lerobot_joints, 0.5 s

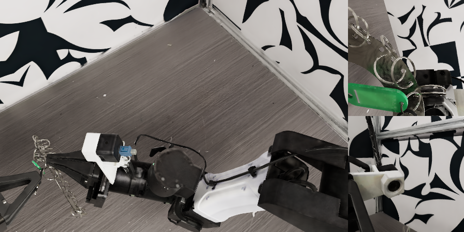R joints 32 116 53 80 -13 4, 422 17 243, 66 69 29, 72 -69 0, 2. L joints -10 107 77 -3 67 -42, 420 66 230, 14 -96 -23, -25 -25 94, 17. Camera 136 -4 753, 41 -30 -86, -59 -81 0
{"right_j1.pos": 32.0, "right_j2.pos": 116.3, "right_j3.pos": 53.1, "right_j4.pos": 80.4, "right_j5.pos": -12.8, "right_j6.pos": 3.8, "right_grip.pos": 2, "left_j1.pos": -9.9, "left_j2.pos": 107.2, "left_j3.pos": 77.5, "left_j4.pos": -2.5, "left_j5.pos": 66.7, "left_j6.pos": -42.2, "left_grip.pos": 18}

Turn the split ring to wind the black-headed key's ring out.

{"right_j1.pos": 32.0, "right_j2.pos": 116.3, "right_j3.pos": 53.1, "right_j4.pos": 79.9, "right_j5.pos": -12.9, "right_j6.pos": 3.8, "right_grip.pos": 0, "left_j1.pos": -10.2, "left_j2.pos": 107.1, "left_j3.pos": 74.7, "left_j4.pos": 3.3, "left_j5.pos": 67.9, "left_j6.pos": -48.4, "left_grip.pos": 1}
